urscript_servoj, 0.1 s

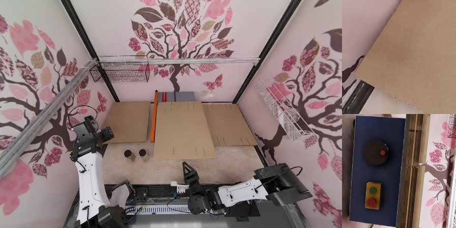R joints 101 87 26 30 77 -63, 110 -10 148, 92 37 -12, 9 10 99, 58. L joints 30 58 57 -40 2 1, 269 455 247, 67 35 -66, 46 -89 0, 75. Camera -58 63 800, 64 0 -77, -2 -100 -1
servoj([1.7603, 1.5169, 0.4460, 0.5260, 1.3425, -1.1010]) # right
rq_move(93) # right
servoj([0.5291, 1.0162, 0.9934, -0.7026, 0.0287, 0.0259]) # left
rq_move(46) # left

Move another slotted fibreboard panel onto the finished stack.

servoj([1.7622, 1.5146, 0.4399, 0.5511, 1.3506, -1.1179]) # right
rq_move(92) # right
